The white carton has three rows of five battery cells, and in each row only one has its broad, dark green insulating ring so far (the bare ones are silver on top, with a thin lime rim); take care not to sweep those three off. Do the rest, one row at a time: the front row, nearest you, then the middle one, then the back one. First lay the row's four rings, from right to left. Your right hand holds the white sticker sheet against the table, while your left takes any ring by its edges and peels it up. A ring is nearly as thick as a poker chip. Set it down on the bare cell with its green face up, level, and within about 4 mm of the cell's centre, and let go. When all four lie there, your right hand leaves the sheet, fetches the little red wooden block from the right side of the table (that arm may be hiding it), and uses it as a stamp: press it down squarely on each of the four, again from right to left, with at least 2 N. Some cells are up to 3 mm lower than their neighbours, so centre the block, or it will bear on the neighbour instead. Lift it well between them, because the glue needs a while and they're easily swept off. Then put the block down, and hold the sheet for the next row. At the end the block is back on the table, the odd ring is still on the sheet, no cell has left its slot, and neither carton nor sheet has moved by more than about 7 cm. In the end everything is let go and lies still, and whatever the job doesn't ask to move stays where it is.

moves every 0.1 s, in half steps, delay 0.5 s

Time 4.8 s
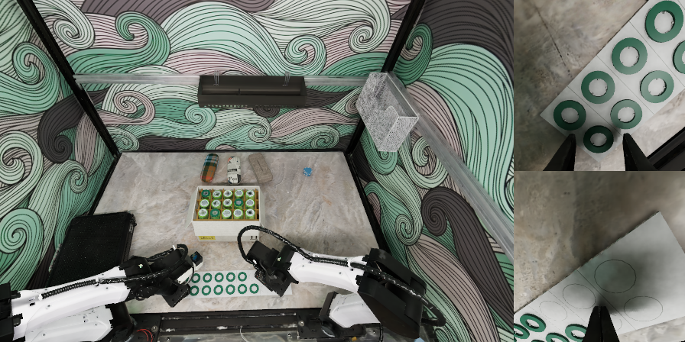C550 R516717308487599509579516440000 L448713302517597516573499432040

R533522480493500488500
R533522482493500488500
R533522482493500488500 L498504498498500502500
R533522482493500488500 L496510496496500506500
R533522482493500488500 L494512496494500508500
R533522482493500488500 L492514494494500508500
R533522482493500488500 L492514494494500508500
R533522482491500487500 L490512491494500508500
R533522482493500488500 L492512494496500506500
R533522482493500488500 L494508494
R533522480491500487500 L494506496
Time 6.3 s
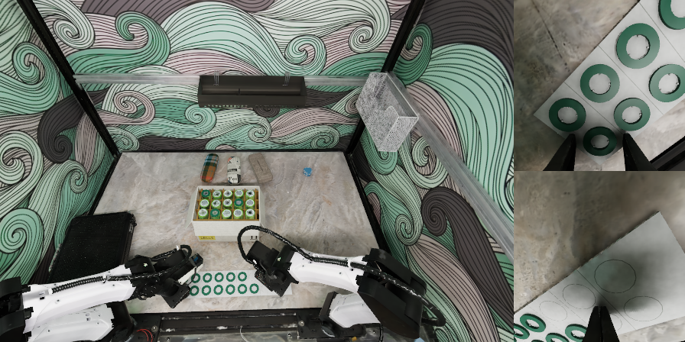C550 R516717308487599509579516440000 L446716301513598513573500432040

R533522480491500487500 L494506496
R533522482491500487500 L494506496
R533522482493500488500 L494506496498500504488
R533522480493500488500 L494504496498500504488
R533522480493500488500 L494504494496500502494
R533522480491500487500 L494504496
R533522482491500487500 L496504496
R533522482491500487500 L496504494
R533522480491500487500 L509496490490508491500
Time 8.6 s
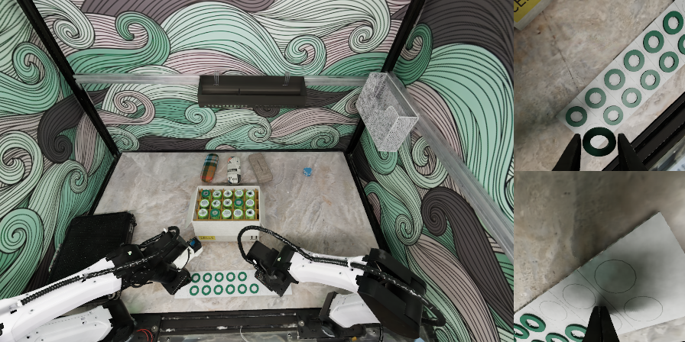C550 R516717308487599509579516440000 L453698309526596515574491434030

R533522480491500487500 L607442598497508516500
R533522480491500487500 L611468600504508506500
R533522480491500487500 L619480603510506495500
R533522480491500487500 L575496566508506496500
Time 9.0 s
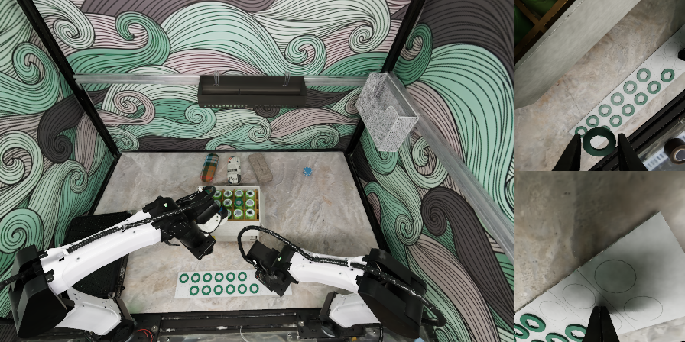C550 R516717308487599509579516440000 L471679325517598512574495433030

R533522480491500487500 L538504534
R533522480491500487500 L504502504
R533522480491500487500 L500492498
R533522480491500487500 L502488500
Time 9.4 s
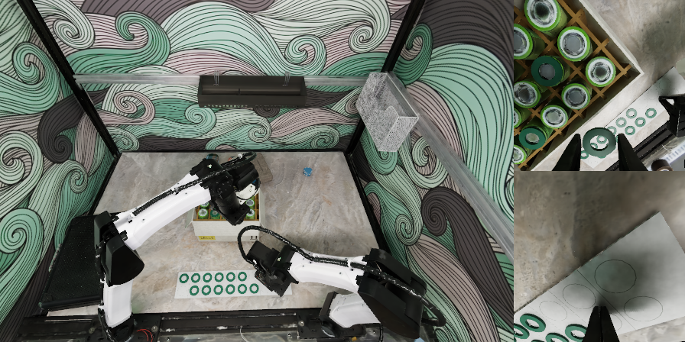C550 R516717308487599509579516440000 L493672345515598513573498432030

R533522480491500487500 L504488502
R533522480491500487500 L504486502
R533522480491500487500 L504486502
R533522480491500487500 L504490502
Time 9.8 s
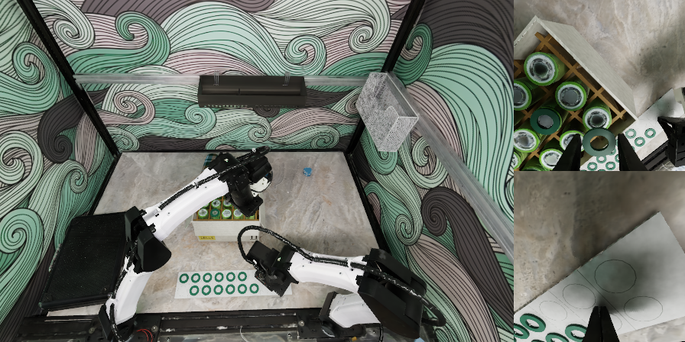C550 R516717308487599509579516440000 L500674351516598515572499431030

R533522480491500487500
R533522480491500487500
R533522480491500487500
R533522480491500487500
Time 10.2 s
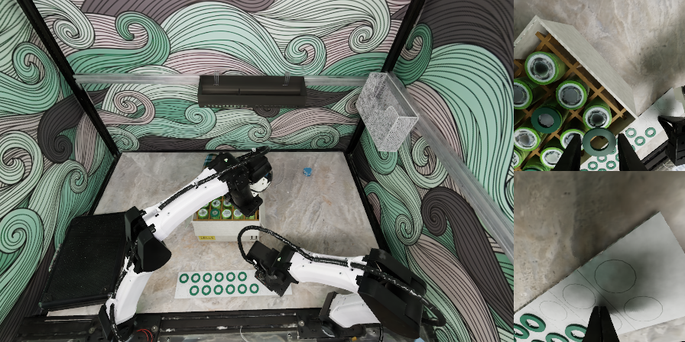C550 R516717308487599509579516440000 L500673351516598515572499431030

R533522480491500487500
R531522480491500487500
R533522480491500487500 L502508504498498502500
R533522480491500487500 L504518508
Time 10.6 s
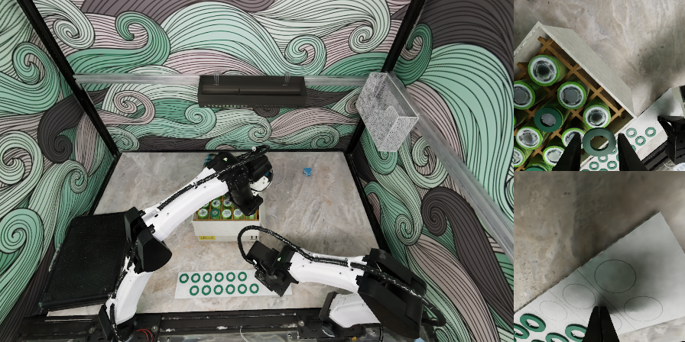C550 R516717308487599509579516440000 L500672351516597516571499430030

R533522480491500487500 L505526510496498504500
R531522480491500487500 L501528510496498504500
R531522480491500487500 L500524508496498504500
R533522480491500487500 L498518506
R533522480491500487500 L498512504
R533522480491500487500 L498510504498498502500
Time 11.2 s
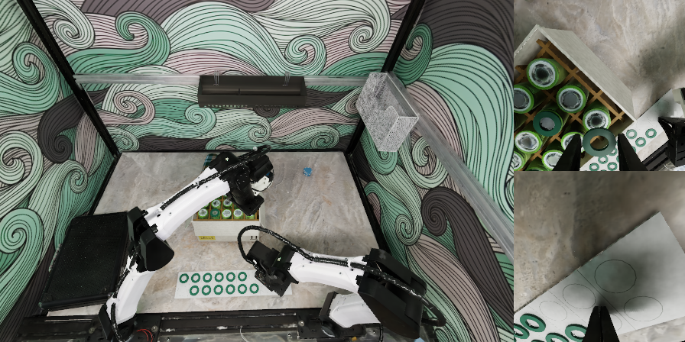C550 R516717308487599509579516440000 L501674352516598515571500430030

R531522480491500487500 L498510502
R531522480491500487500 L498510502
R533522480491500487500 L496506502
R533522480491500487500 L496500502
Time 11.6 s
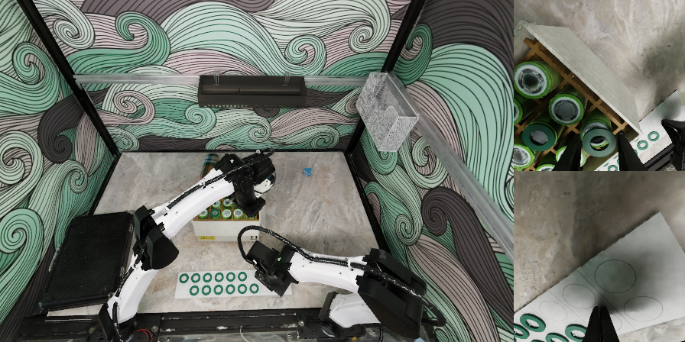C550 R516717308487599509579516440000 L501677353513598513571500430030

R533522480491500487500 L496500502
R531522480491500487500 L496500502
R531522480491500487500 L496500502
R531522480491500487500
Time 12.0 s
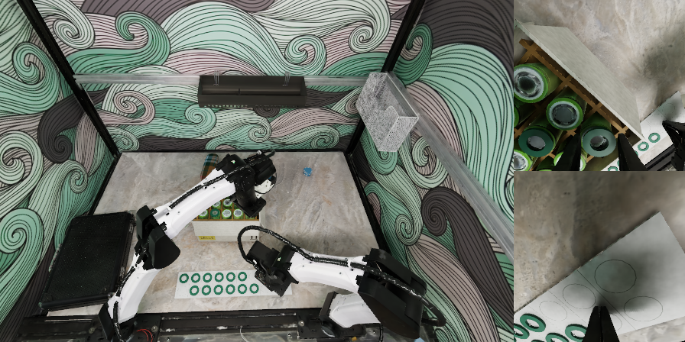C550 R516717308487599509579516440000 L502679353513598513571500430030

R533522480491500487500 L496498502
R533522480491500487500 L494496504500498500500
R533522480491500487500 L496496504
R531522480491500487500 L496496506
R531522480491500487500 L498496506
R531522480491500487500 L498498506
R531522480491500487500 L498500506
R533522480491500487500 L496502504
R533522480491500487500 L496502504
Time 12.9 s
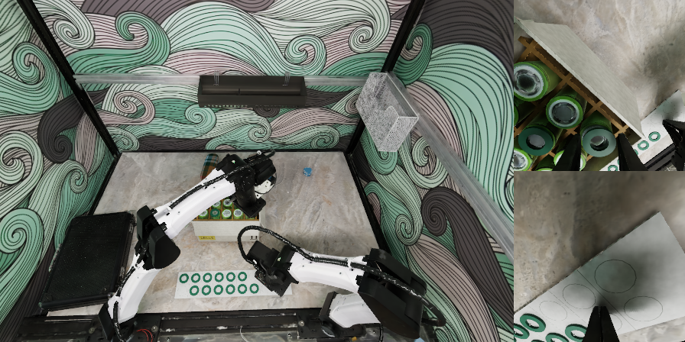C550 R516717308487599509579516440000 L501678353512598512571500430030

R531522480491500487500 L498502504
R533522480491500487500
R531522480491500487500
R531522480491500487500
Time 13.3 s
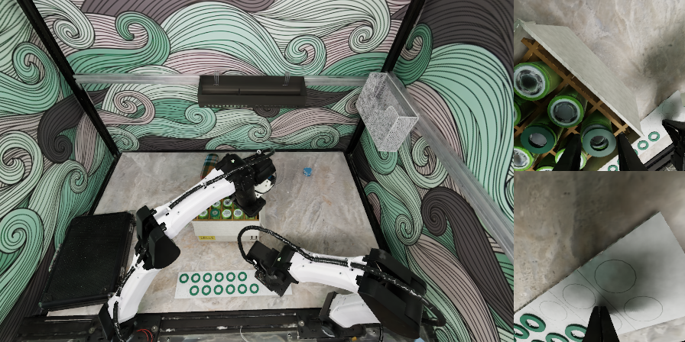C550 R516717308487599509579516440000 L501678353513598513571500430030

R531522480491500487500
R533522480491500487500 L500502500500500500504
R533522480491500487500
R531522480491500487500
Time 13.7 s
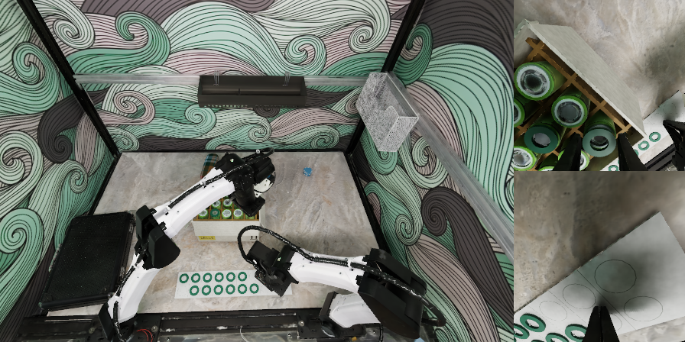C550 R516717308487599509579516440000 L501678353513598513572500430030

R531522480491500487500
R531522480491500487500
R533522480491500487500
R531522480491500487500
R531522480491500487500
R533522480491500487500
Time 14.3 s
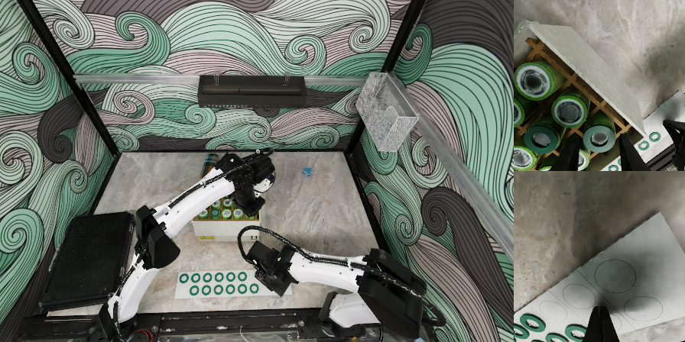C550 R516717308487599509579516440000 L501678353513598513572500430034

R533522480491500487500
R531522480491500487500
R531522480491500487500
R531522480491500487500
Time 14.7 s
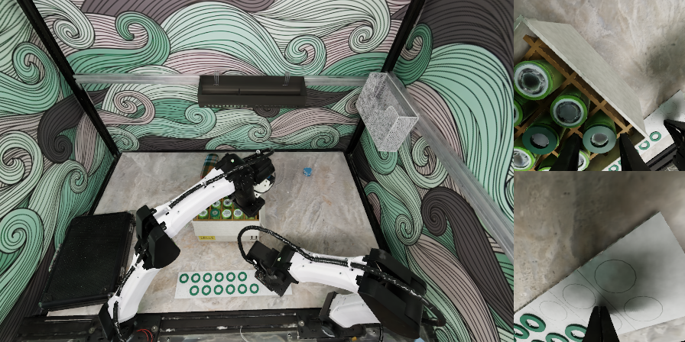C550 R516717308487599509579516440000 L500679353512599512572500430034

R531522480491500487500
R531522480491500487500 L500488500502500496500
R531522480491500487500 L502478500504500494500
R533522480491500487500 L502458500509500490500
R531522480491500487500 L504436502513500485500
R531522480491500487500 L490420491515502483500
R531522480491500487500 L475408481517504481500
R533522480491500487500 L438418453517508483500
R531522480493500488500 L415432433519512481500
R531522480491500487500 L404462425521514479500
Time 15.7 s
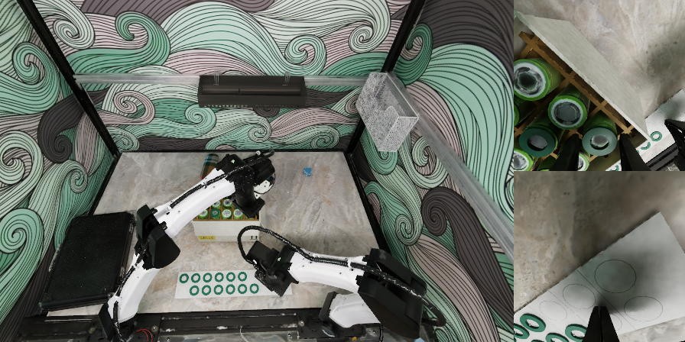C550 R516717308487599509579516440000 L500679353512599512572500430034

R533522482491500487500 L413482433525516475500
R533522482491500487500 L429522444523516477500
R531522480493500488500 L435556448519514481500
R531522480491500487500 L439586451515512485500
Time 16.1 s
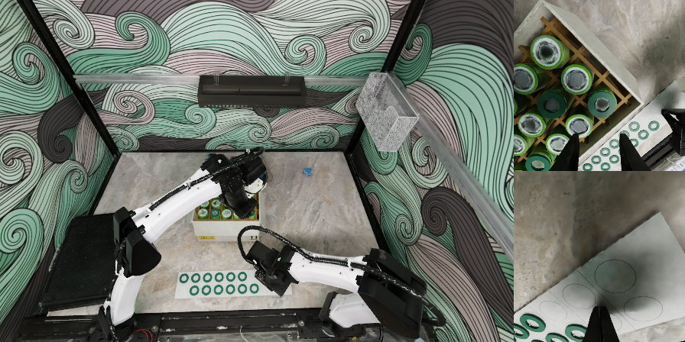C550 R516717308487599509579516440000 L493672347515598515571500430034

R531522480491500487500 L441600451513510487500
R533522482491500487500 L444600453511508487500
R533522480491500487500 L448596455509506486500
R531522480493500488500 L460584464507504488500
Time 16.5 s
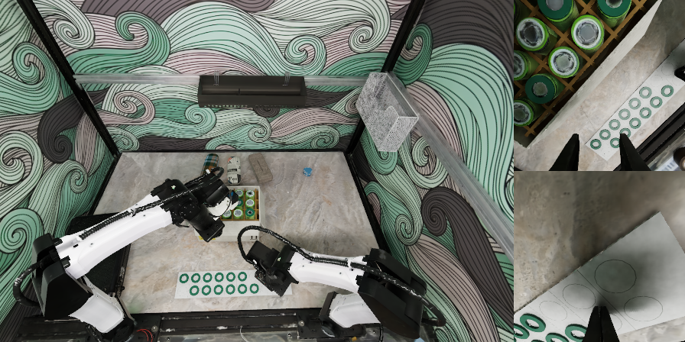C550 R516717308487599509579516440000 L472675332519596520568502426034

R531522480491500487500 L470574470505504490500
R533522482491500487500 L487552481502504492500
R533522482493500488500 L495538486500504494500
R531522480493500488500 L510512499502504492500
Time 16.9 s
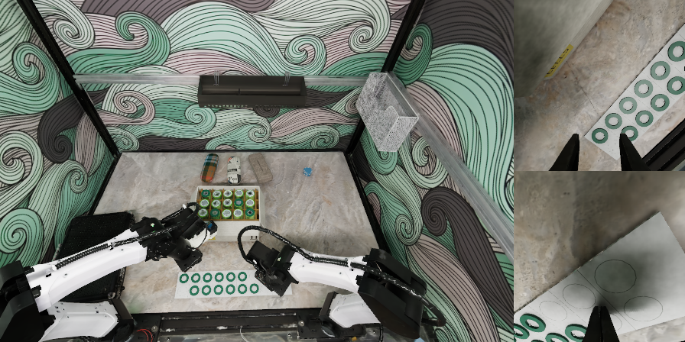C550 R516717308487599509579516440000 L456696319517597519566503425034

R531522480491500487500 L516500503503504490500
R533522482491500487500 L518494505503504490500
R533522482491500487500 L516494503502504492500
R531522480493500488500 L512494501500504492500
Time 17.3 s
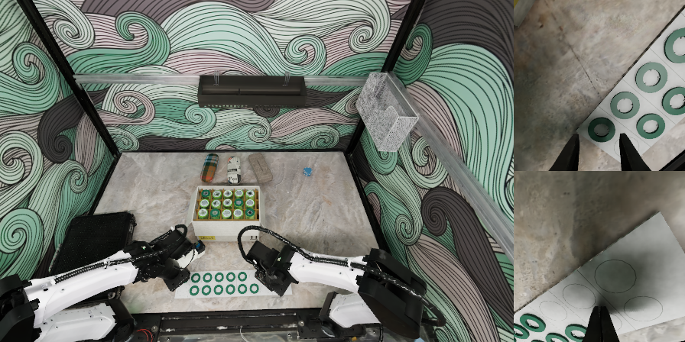C550 R516717308487599509579516440000 L446711312514598516566503425034

R531522480493500488500 L512494501500504494500
R531522480491500487500 L510496501500504494500
R533522482491500487500 L508496500
R533522482493500488500 L504496500
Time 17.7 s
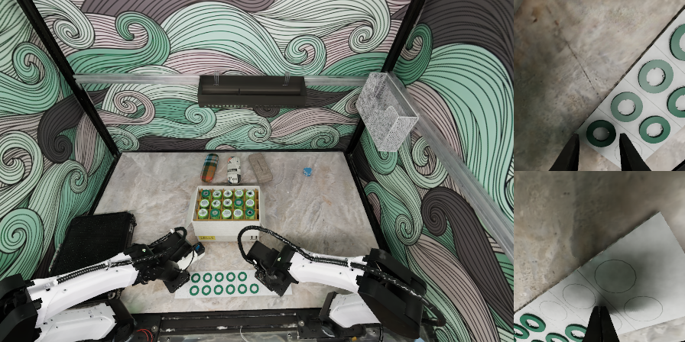C550 R517717308487599509579516440000 L446712312515597517566503425034

R533522480491500487500
R531522480491500487500
R533522482491500487500
R531522480491500487500
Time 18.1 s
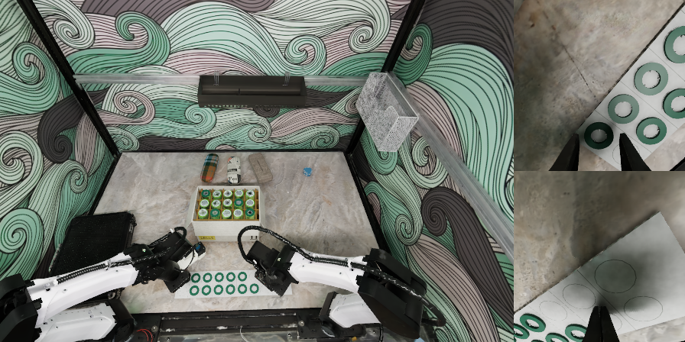C550 R517717308487599509579516440000 L447712312517597517565501424034

R531522480493500488500
R531522480493500488500 L496508500496498504506
R533522482491500487500 L492516500494498508506
R533522482491500487500 L490520497491498510500
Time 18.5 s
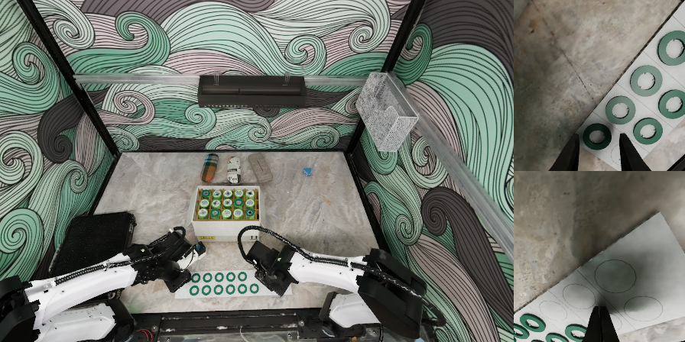C550 R517717308487599509579516440000 L448712312519597517565501424034

R533522482491500487500 L492520496491498510500
R531522480493500488500 L494514498494498508500
R531522480491500487500 L496512498494498506500
R531522480491500487500 L498508500
R533522482493500488500
R531522480491500487500
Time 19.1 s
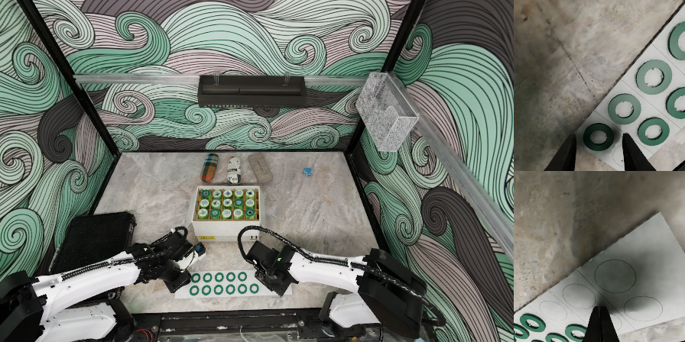C550 R517717308487599509579516440000 L447714311516598514565500424039

R533522482491500487500
R533522482491500487500
R531522480493500488500
R531522480491500487500
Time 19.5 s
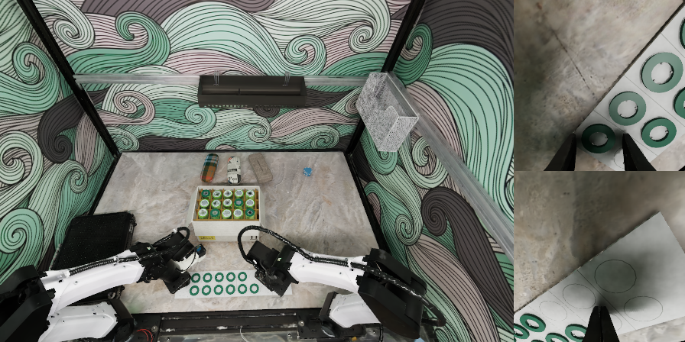C550 R517717308487599509579516440000 L446716310513598511566500425039

R531522480491500487500
R533522482491500487500
R531522480493500488500
R531522480493500488500
R533522480491500487500
R533522482491500487500 L500500502500500500489
R533522482491500487500 L502500502500500500489
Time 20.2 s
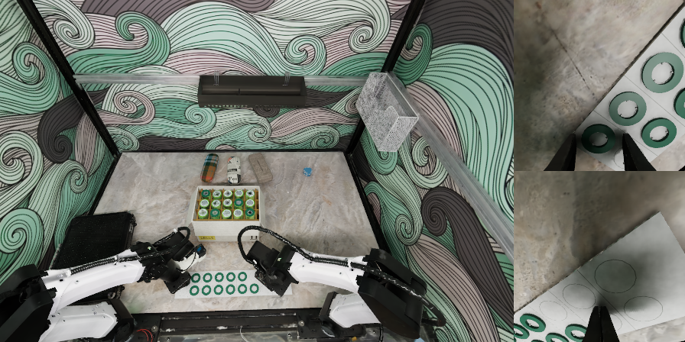C550 R517717308487599509579516440000 L446716310513599511566500425039

R531522480493500488500 L502500500500500500494
R531522480491500487500
R531522480491500487500
R533522482491500487500
R531522480493500488500 L508494496492506492500
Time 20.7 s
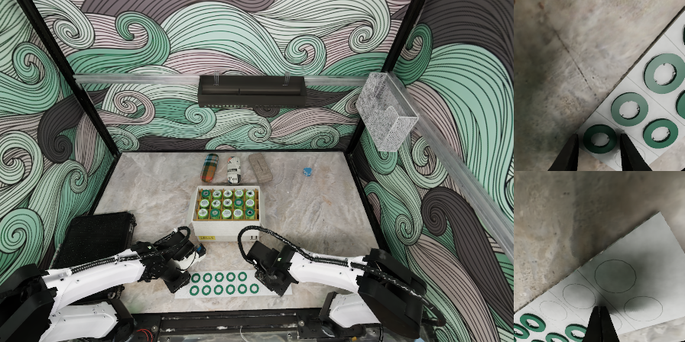C550 R517717308487599509579516440000 L446716311513599511566500425033

R531522480493500488500 L517490491485510483500
R531522482491500487500 L518476499487508473500
R533522482491500487500 L522462507496504470500
R533522482491500487500 L515446513511498475500
R531522480491500487500 L511434519525494481500
R531522480491500487500 L498422506514490495500
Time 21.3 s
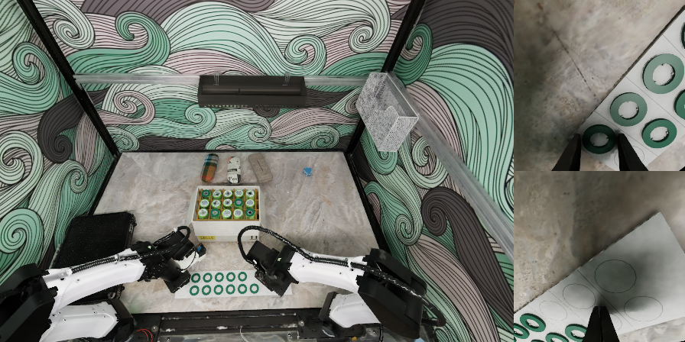C550 R517717308487599509579516440000 L446716311514599509566498425031

R531522480491500487500 L482418491498488508500
R531522480491500487500 L494392502489488519500
R531522480491500487500 L507368512487490523500
R531522480491500487500 L538358540493490522500
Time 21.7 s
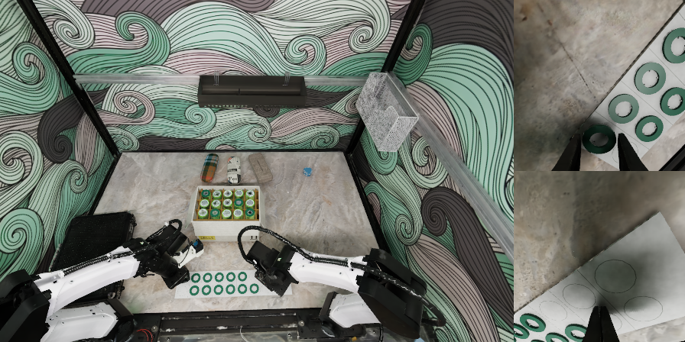C550 R517717308487599509579516440000 L447712312525596509566490425031

R531522480493500488500 L553360559497490518500
R531522480491500487500 L570394574495492518500
R533522482491500487500 L582422585495492518500
R533522482491500487500 L591464587493494520500
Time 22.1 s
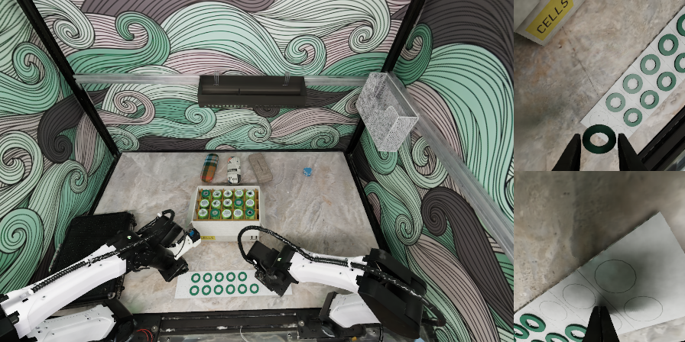C550 R517717308487599509579516440000 L449696316525596514569493428031

R531522480491500487500 L595486587493496518500
R531522480491500487500 L592496583499496510500
R531522480491500487500 L586496581504498502500
R531522480493500488500 L549502549
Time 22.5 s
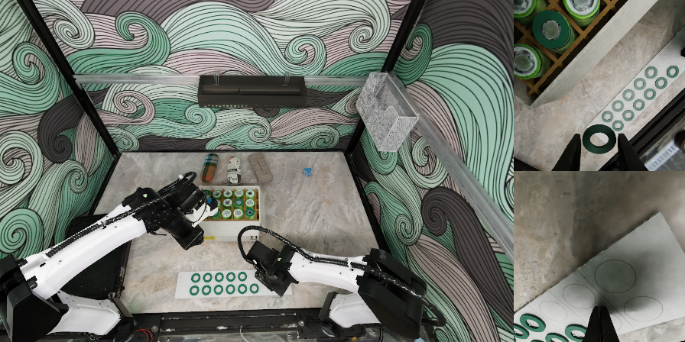C550 R517717308487599509579516440000 L463673330521597515571496430031

R531522480491500487500 L523508521502498504500
R531522482491500487500 L500508498498498508500
R533522482493500488500 L498502496500498506500
R531522480493500488500 L498498496
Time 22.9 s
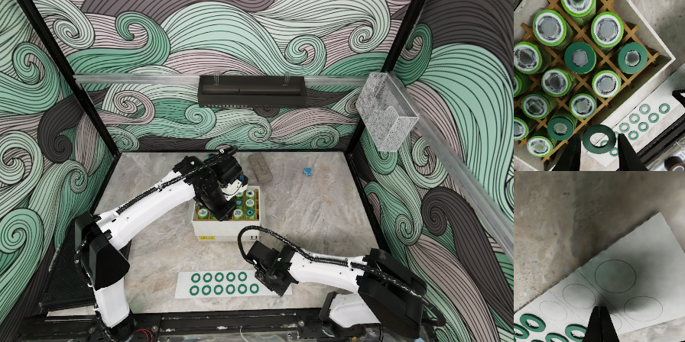C550 R517717308487599509579516440000 L483672348517598514572498430031

R531522480491500487500 L496496496
R533522482491500487500 L496496496
R533522482493500488500 L496496496
R531522482491500487500 L496496496
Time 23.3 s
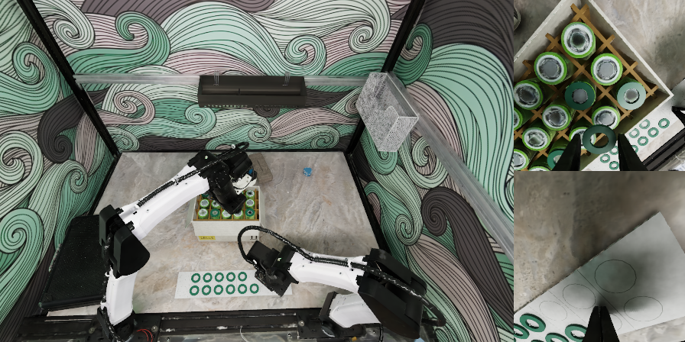C550 R517717308487599509579516440000 L488673353517598514572498431031

R531522480491500487500 L498496498
R531522482491500487500 L498496500
R531522480491500487500 L498496500
R531522480493500488500
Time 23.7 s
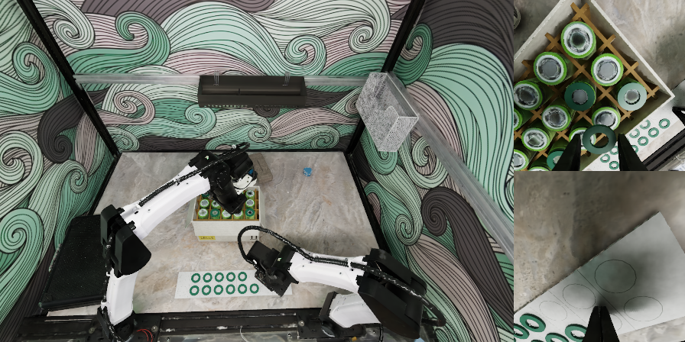C550 R517717308487599509579516440000 L488673353516598514572498431031

R531522480491500487500
R533522482491500487500
R533522482493500488500
R531522480491500487500
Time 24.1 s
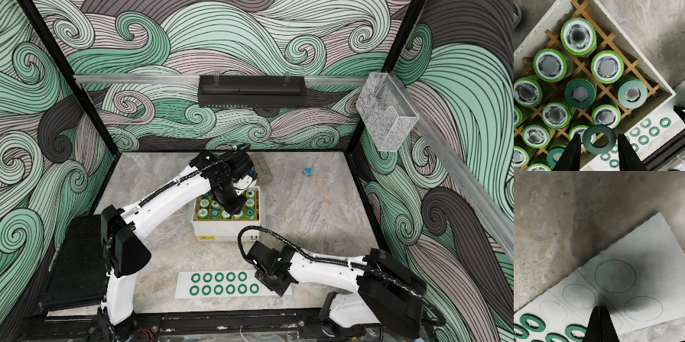C550 R517717308487599509579516440000 L488673352515598515572500431031

R531522480491500487500
R531522482493500488500
R531522480491500487500
R531522482491500487500
R533522482493500488500 L508506500498502500500
R531522480491500487500 L516516503498504502500
R531522480491500487500 L518522503
R533522482493500488500 L520530503496504504500
R531522482493500488500 L514534505494502506500
R531522482491500487500 L508534504494502506500
R531522482491500487500 L506526504496500504500
R531522482493500488500 L504518502
R531522480493500488500 L504516502
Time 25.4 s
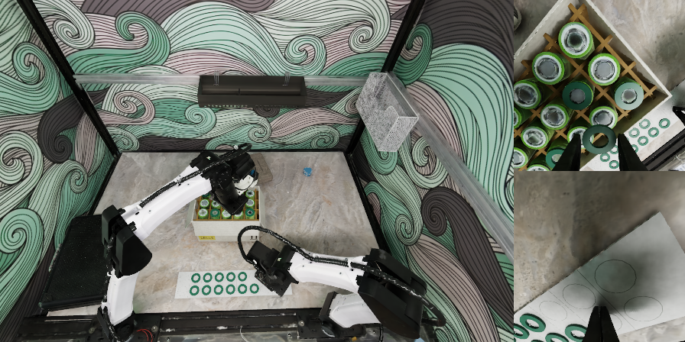C550 R517717308487599509579516440000 L489673352515598515572500430031

R531522480491500487500 L502516502
R533522482491500487500 L502516502
R533522482493500488500 L502516502
R531522480491500487500 L502516502
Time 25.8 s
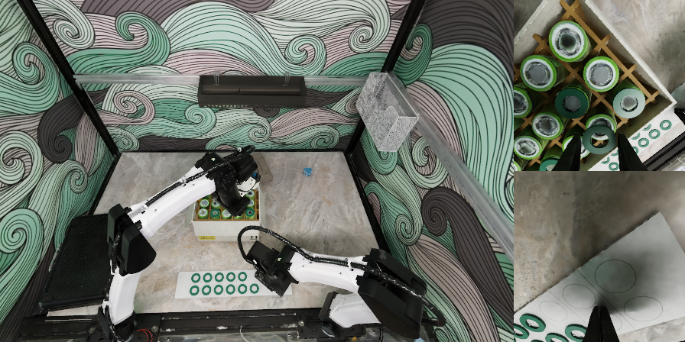C550 R517717308487599509579516440000 L490676352514598514572500430031

R531522482491500487500 L502514502
R533522482493500488500 L502506502
R531522480493500488500
R531522480491500487500
R533522482493500488500
R533522482493500488500 L504498500
R531522482491500487500 L506498500
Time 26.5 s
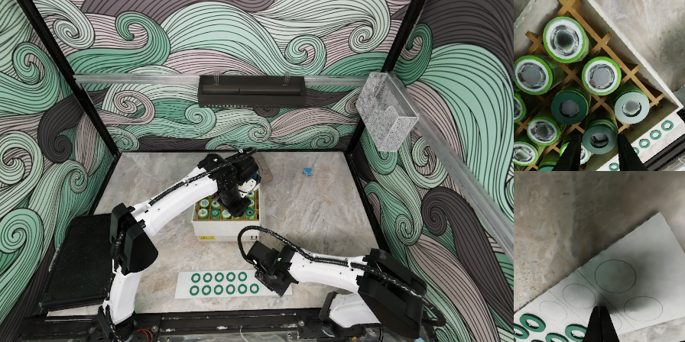C550 R517717308487599509579516440000 L490678353512599512572500430031

R533522482491500487500 L506498500
R533522482493500488500
R531522480493500488500
R531522480491500487500
R531522482491500487500
R533522482491500487500
